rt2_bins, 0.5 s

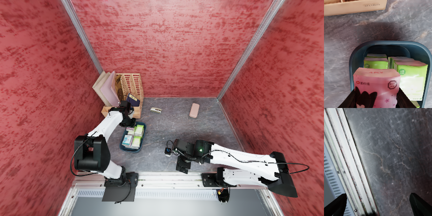R 91 -53 131, 5 23 -97, 97 -25 -1, 89. L 332 289 116, 21 -2 -98, -10 -100 -1, 44. Camera -50 58 797, 63 -1 -77, 0 -100 1

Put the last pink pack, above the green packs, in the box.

0 128 128 128 128 128 128 0 127 131 127 127 128 129 139
